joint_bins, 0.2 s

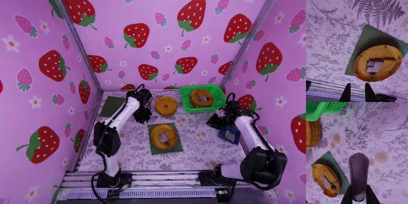R joints -11 78 63 -58 -24 21, 292 -299 149, 35 33 -88, -40 -79 -46, 19. L joints -27 106 101 -83 8 -56, 301 124 169, -3 -15 -99, 48 -87 11, 20. Camera -118 77 874, 64 -1 -77, -1 -100 0

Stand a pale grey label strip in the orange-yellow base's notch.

139 123 121 140 121 139 33 128 128 128 128 128 128 54
